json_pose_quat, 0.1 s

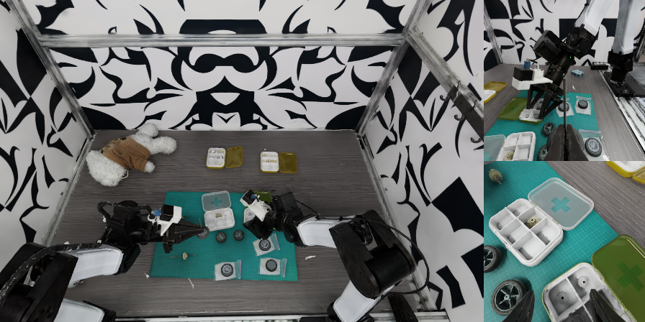R 321 -86 40, 43 59 -68, 81 -59 -1, 52. L 227 66 167, 7 -99 -8, -100 -7 1, 1. Camera -109 -33 892, 62 -3 -79, -2 -100 2
{"right": {"position": [0.321, -0.086, 0.040], "rotation": [0.183, -0.818, -0.415, -0.354], "gripper": 0.052}, "left": {"position": [0.227, 0.066, 0.167], "rotation": [0.465, 0.539, -0.498, 0.495], "gripper": 0.001}}

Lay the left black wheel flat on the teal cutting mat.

{"right": {"position": [0.304, -0.070, 0.078], "rotation": [0.195, -0.807, -0.427, -0.357], "gripper": 0.054}, "left": {"rotation": [0.466, 0.538, -0.498, 0.495], "gripper": 0.000}}
